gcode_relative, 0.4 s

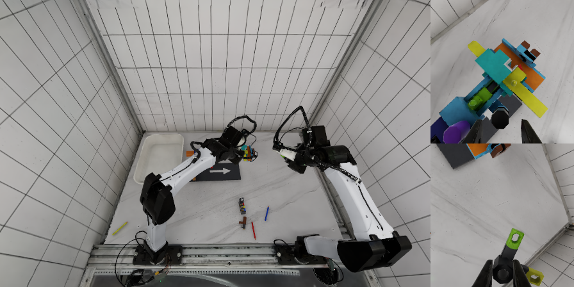R 310 -255 283, 53 12 -84, 77 -48 42, 18. L 380 -43 234, 52 -40 -75, -66 -75 -6, 32. Camera -120 61 893, 65 0 -76, 0 -100 0

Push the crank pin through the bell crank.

T1 G91 G1 X0.0 Y0.0 Z0.0 A0.0 B0.0 C0.0 S0.0
T2 G91 G1 X1.3 Y-1.0 Z-4.0 A0.5 B0.3 C0.3 S31.7
